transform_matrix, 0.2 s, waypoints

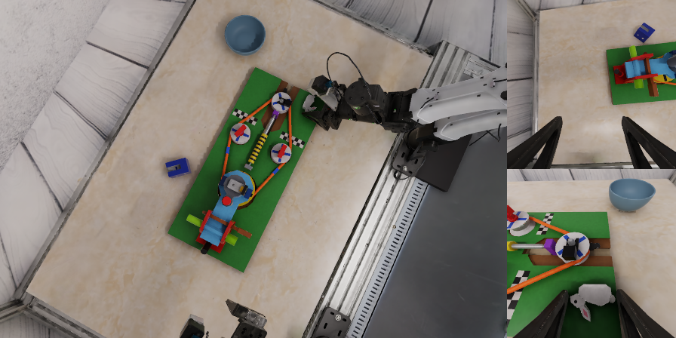R 306 -258 37, 79 4 -62, 3 -100 -3, 66. L 273 300 213, 55 -1 -84, -8 -100 -5, 80. Camera 318 72 845, 6 -12 -99, -89 -46 0
right matrix: 0.617 0.030 0.786 0.306 -0.005 -0.999 0.042 -0.258 0.787 -0.030 -0.617 0.037; gripper: 0.066
left matrix: 0.832 -0.084 0.548 0.273 -0.096 -0.995 -0.006 0.300 0.546 -0.047 -0.837 0.213; gripper: 0.080

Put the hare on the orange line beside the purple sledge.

right matrix: 0.616 0.026 0.787 0.306 -0.006 -0.999 0.038 -0.257 0.787 -0.028 -0.616 0.037; gripper: 0.067
left matrix: 0.830 -0.085 0.551 0.273 -0.097 -0.995 -0.008 0.300 0.549 -0.047 -0.834 0.213
